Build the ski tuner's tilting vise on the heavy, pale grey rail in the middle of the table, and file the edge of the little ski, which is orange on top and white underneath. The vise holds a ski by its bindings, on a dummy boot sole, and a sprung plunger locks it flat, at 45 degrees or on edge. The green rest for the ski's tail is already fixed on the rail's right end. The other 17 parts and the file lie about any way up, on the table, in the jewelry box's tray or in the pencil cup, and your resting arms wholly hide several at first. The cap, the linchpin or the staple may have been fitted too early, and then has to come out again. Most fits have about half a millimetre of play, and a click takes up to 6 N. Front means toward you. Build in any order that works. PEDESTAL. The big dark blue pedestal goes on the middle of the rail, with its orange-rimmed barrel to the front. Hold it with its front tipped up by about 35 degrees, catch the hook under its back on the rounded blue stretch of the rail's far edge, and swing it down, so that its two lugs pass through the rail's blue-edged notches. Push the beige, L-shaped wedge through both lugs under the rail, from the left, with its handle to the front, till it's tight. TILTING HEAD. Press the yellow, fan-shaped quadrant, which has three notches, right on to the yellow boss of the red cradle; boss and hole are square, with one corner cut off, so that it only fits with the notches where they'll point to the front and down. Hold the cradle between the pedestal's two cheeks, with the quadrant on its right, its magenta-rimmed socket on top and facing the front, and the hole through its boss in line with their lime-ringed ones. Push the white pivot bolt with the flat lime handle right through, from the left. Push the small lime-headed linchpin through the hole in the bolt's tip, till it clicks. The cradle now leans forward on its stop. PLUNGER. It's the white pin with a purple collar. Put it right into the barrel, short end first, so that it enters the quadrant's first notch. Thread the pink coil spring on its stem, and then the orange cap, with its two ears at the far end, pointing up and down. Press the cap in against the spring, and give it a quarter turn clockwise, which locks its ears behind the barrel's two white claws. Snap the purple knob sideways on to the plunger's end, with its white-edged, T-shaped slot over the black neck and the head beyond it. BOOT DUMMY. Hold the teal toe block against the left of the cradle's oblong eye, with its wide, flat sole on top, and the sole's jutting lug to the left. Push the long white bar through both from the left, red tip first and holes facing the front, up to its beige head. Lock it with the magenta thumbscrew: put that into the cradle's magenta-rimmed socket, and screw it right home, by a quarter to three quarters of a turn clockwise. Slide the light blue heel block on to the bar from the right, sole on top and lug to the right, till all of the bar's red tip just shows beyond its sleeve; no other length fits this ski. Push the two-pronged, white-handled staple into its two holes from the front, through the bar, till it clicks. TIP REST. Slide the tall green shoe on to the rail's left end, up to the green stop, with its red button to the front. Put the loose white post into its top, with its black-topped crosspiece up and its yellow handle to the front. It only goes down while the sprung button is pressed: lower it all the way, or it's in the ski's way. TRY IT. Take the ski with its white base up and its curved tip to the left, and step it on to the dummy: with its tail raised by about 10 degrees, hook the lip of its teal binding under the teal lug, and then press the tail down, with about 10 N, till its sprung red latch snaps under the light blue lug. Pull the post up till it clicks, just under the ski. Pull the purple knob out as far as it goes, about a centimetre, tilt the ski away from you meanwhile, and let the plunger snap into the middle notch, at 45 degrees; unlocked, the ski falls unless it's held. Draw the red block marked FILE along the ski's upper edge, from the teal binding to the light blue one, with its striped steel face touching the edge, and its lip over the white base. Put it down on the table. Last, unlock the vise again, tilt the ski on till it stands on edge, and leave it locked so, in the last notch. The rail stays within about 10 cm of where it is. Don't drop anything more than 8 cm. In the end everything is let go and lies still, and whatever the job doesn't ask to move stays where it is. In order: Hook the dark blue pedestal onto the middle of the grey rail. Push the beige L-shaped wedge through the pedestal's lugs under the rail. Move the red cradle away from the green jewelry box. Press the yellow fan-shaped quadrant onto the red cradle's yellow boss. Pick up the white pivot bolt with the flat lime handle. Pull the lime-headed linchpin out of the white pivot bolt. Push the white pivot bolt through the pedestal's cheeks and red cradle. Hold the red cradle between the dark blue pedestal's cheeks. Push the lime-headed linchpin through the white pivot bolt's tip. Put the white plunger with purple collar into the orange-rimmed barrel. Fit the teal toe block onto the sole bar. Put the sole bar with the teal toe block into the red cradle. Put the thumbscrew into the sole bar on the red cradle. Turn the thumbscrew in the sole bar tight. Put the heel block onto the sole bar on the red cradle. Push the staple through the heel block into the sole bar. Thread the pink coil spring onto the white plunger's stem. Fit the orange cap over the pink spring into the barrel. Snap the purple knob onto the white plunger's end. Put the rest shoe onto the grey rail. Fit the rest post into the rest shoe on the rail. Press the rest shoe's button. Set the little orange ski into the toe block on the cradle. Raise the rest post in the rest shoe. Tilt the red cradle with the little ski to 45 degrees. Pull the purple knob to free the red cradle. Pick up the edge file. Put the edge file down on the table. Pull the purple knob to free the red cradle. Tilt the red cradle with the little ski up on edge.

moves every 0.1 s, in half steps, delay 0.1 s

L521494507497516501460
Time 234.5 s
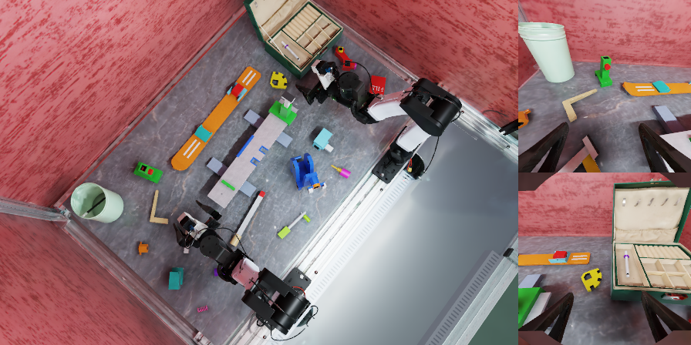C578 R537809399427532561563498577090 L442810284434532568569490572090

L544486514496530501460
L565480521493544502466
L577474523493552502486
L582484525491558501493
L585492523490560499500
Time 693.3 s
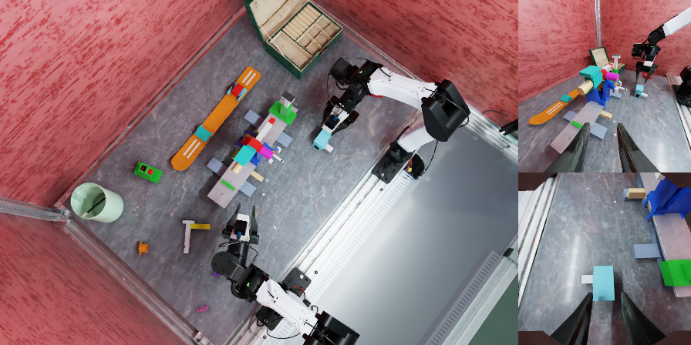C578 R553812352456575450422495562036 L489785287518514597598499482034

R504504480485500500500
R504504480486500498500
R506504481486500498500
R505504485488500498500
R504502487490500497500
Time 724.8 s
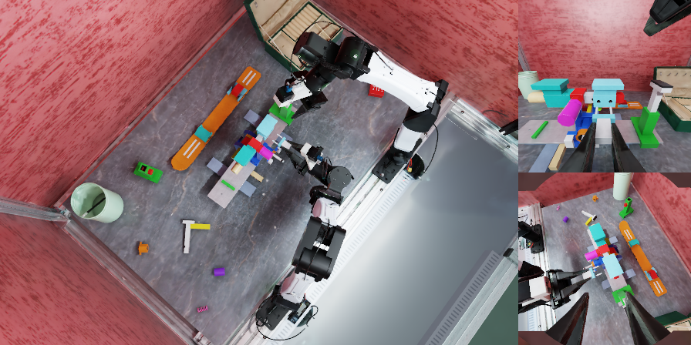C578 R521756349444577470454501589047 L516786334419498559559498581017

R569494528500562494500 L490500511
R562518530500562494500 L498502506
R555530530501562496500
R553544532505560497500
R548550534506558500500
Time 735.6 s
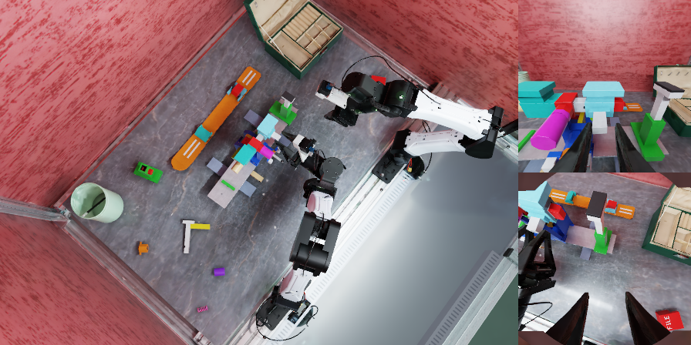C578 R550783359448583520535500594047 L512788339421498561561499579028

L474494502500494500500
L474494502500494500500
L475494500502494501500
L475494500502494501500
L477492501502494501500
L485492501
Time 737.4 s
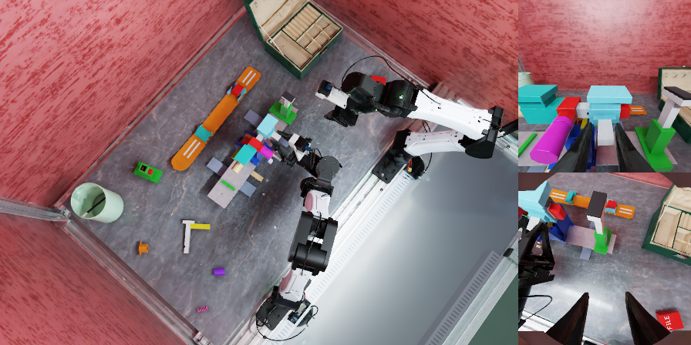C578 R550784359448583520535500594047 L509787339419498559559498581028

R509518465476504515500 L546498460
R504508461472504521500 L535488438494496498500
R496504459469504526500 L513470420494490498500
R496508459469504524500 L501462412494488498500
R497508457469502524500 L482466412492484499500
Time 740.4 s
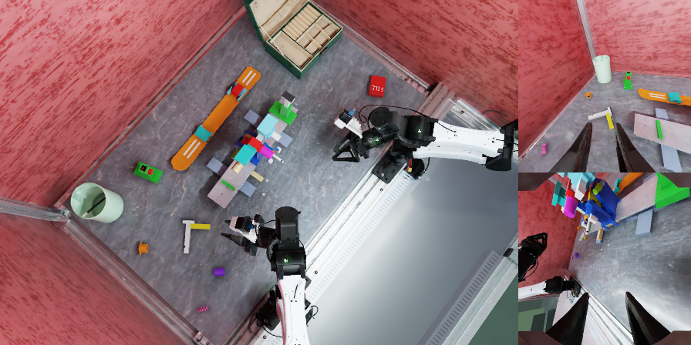C578 R556799328418550473523573565047 L473777269407529522527514595028

L469546412478488484500
L478540430482492486500
L484542432482494484500
L483548429481492481500
L479554415480488479500
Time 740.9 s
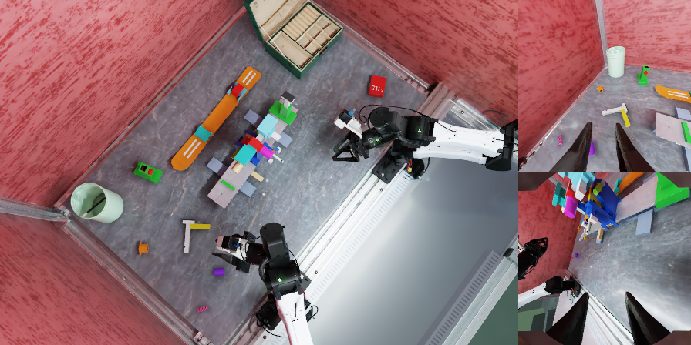C578 R556799328418550473523573565047 L466780254408537512518514597028

L489548436481494481500
L494548439483496480500
L496554436485494476500
L493560418485488474500
L498552441488494477500
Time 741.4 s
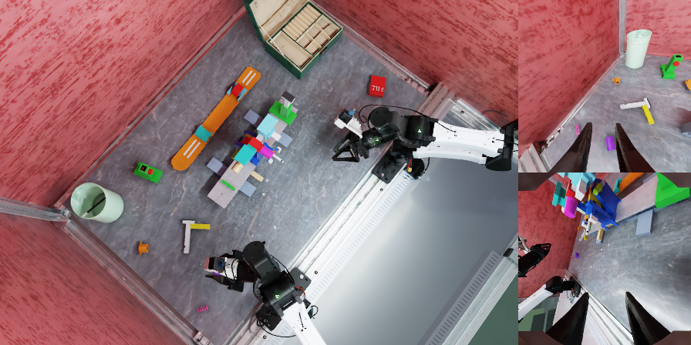C578 R556799328418550473523573565047 L462785238411546498507517598028

L505554447491496476500
L505558445492496472500
L504562430493488470500
L510568430496486467500
L514574437501488465500
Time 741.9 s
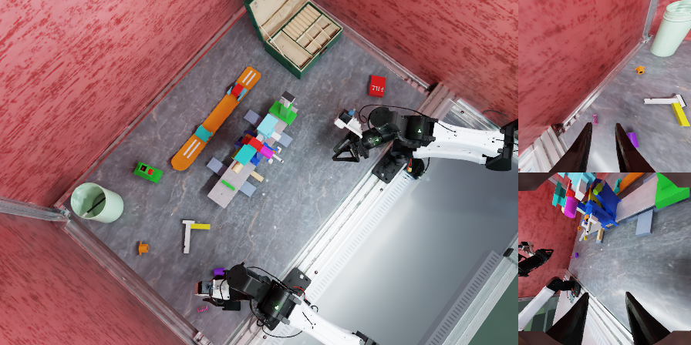C578 R556799328418550473523573565047 L460792223419557485495518598028

L515568454502492467500
L519574462505490466500
L520580464510486463500
L521590467513476460500
L520590477515472461500
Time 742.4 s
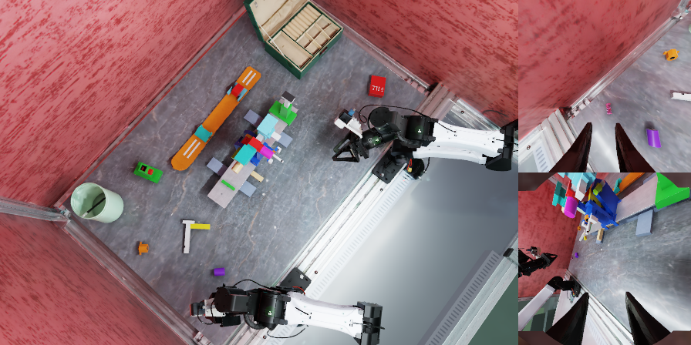C578 R556799328418550473523573565047 L461802211435572476482516597028

L518570495514482471500
L511558506511482480500
L505546512511482487500
L500542515507484490500
L498538512505484491500
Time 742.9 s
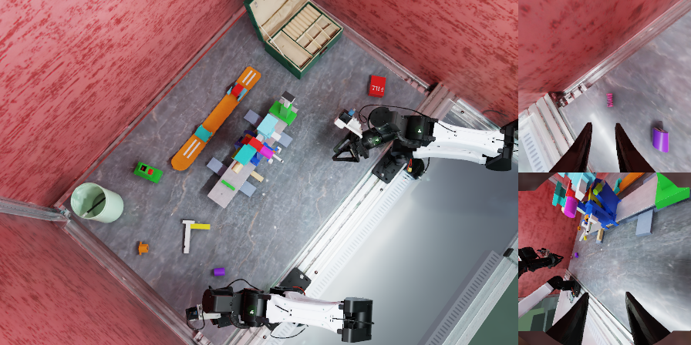C578 R556799328418551473523573565047 L462812213449583478477512597028

L498528506502484494500
L499522504501484496500
L497518501501486498500
L497516501501486498500
L496516501499488497500
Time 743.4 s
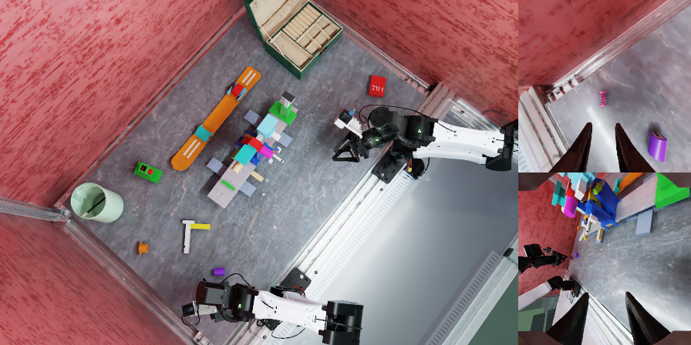C578 R556799328418551473523573565047 L461818215455586477472511596028

L498512499498490499500
L499504497497492501500
L499500496497492503500
L502500494496494501500
L502500494496494501500
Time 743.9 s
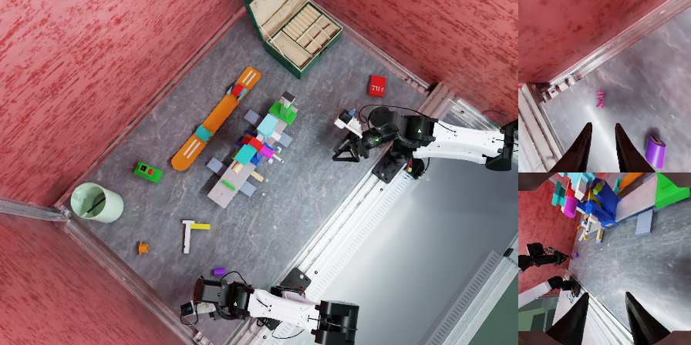C578 R556799328418551473523573565047 L460819216456587477470510595028

L504500493496496501500
L504500495
L504500495
L503500497
L503502499
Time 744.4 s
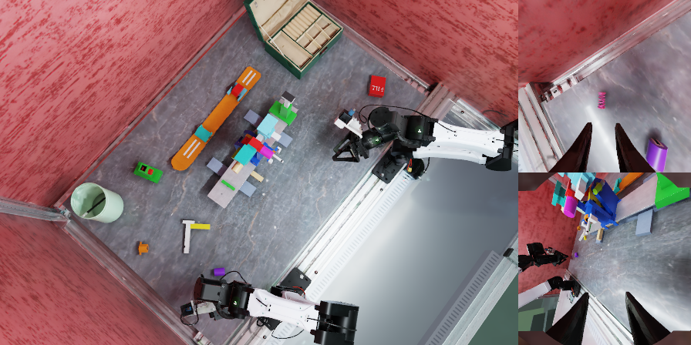C578 R556799328418551473523573565047 L460819215456586475468511594028

L504502499
L504502501
L504502501
L504502499
L504504499
L504504499
L504504499
L504504499
L504504499
L504504499
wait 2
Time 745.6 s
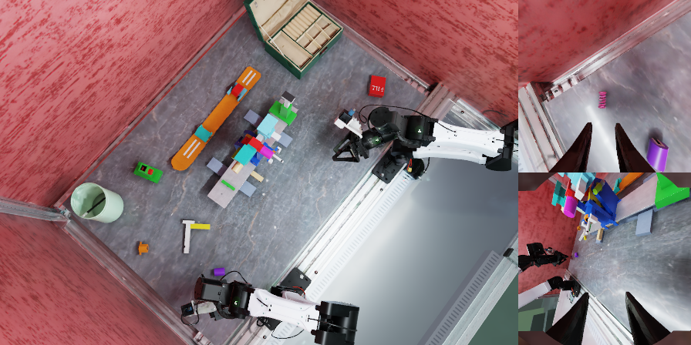C578 R556799328418551473523573565047 L460819215456586474468512594028

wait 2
L492518493500504500500
L483534486500506500500
L478542484500508500500
L470534490501512503500
L465520499504512508500
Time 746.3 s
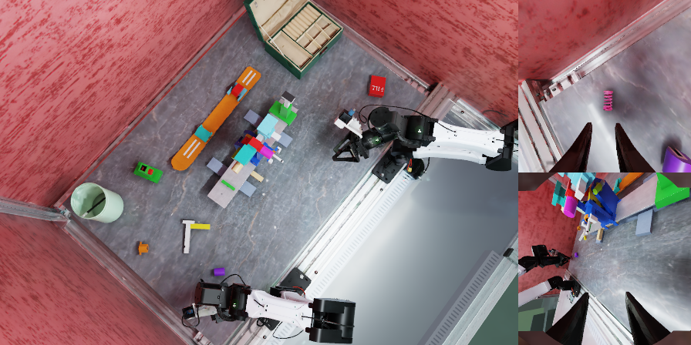C578 R556799328418551473523573565047 L461826212460588474469514594028

L463514503503510509500
L467512504504508508500
L473508504502506507500
L476508503502504507500
L477508501503504505500
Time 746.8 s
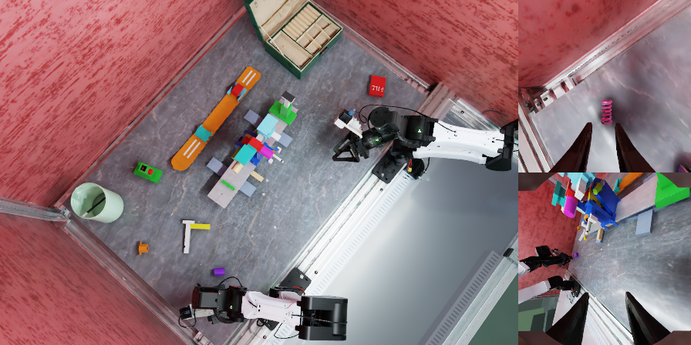C578 R556799328418551473523573565047 L458828212457587475472513595028

L479514501
L479514500
L480508502503504505500
L484502503503502505500
L491502503
